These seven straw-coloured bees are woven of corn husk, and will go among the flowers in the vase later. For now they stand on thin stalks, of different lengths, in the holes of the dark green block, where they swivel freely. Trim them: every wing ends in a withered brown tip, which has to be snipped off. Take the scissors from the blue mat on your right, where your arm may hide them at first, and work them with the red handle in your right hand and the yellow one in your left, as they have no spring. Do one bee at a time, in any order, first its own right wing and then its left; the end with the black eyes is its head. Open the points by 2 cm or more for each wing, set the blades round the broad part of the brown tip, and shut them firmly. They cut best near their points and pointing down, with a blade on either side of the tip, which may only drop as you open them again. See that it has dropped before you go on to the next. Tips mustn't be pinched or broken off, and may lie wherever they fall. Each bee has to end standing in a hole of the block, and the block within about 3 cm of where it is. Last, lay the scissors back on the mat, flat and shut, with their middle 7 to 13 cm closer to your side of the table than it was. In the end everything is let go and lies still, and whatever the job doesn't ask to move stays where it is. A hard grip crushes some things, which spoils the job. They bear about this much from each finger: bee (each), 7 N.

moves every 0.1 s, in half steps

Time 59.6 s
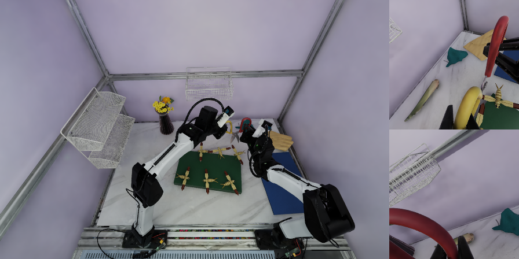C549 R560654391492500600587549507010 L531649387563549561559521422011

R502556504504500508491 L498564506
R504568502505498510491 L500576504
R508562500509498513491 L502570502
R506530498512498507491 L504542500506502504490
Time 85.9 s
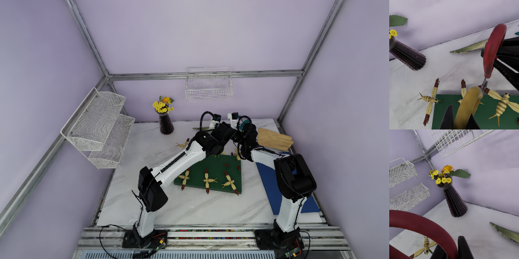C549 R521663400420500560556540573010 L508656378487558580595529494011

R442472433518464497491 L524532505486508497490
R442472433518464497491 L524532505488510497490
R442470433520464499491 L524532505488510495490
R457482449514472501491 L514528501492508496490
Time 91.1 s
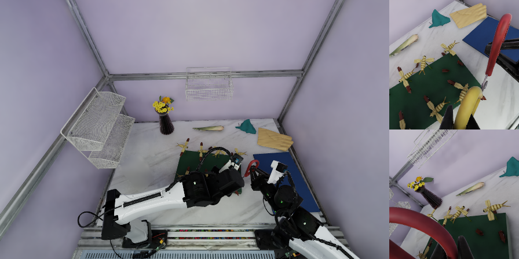C549 R556662336467511594577560520010 L528654325544561566577512438011

hold
R496498498
R496498498
R496506498 L498508500
R496512498 L498514498
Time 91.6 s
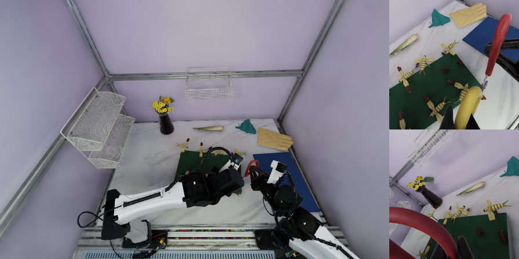C549 R555662336466511593577560521010 L528654325544561566577512438011

R496530498 L496532496
R494546496 L496548496
R498556494 L498558494
R502556492 L502556492
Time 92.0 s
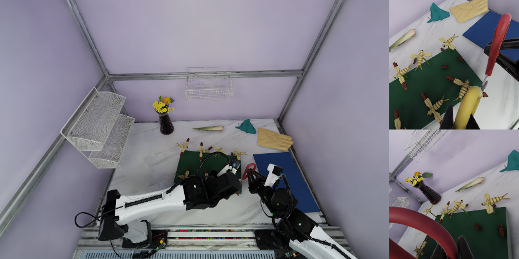C549 R554670335465512593577560521010 L527662325543562566577512438011

R504538494504504496491 L508540494502504506490
R502522496504504494491 L510524499502504508490
R500506498507504490491 L510508501501504512490
R500502498507504486491 L512506501499502514490
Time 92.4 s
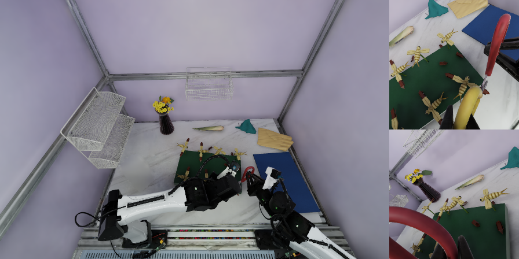C549 R553673334464511593578558523010 L527665324542563565576514437011

R498498498507502480491 L518502503497504520490
R496496498510502473491 L524500507495504526490
R488488495511498477491 L532506504493504524490
R480480491511492483491 L536512500493506518490
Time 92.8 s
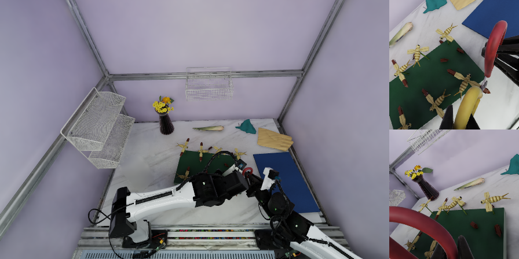C549 R552673334464510593582550527010 L529664325536570562573521435011

R477470487511488491491 L538516496494506508490
R471462484512484497491 L545522493494508504490
R471464484512484495491 L545526493494508502490
R471466484510484493491 L544528495494506500490
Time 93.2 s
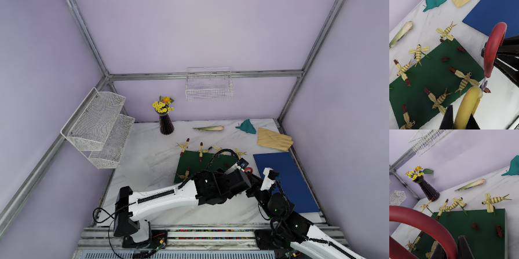C549 R551672334464509593582551526010 L529663325534571562572522434011

R471468486510484493491 L545530493494506500490
R473468486510484493491 L544530495494506498490
R494488498504494494491 L524522497500502494490
R514508507496506496491 L504516500505498488490
